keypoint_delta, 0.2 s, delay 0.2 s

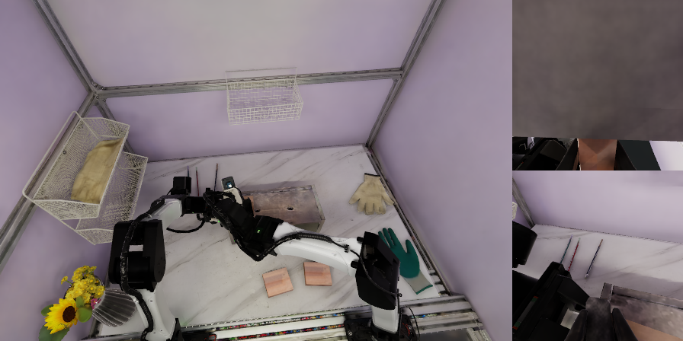R -96 653 413, -31 41 86, 94 0 34, 22. L -93 703 419, 100 3 2, -2 0 100, 20. Camera 882, -1 78 63, 100 2 0

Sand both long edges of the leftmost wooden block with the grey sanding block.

R557501500522508504480507489 L502499498499507482499506523
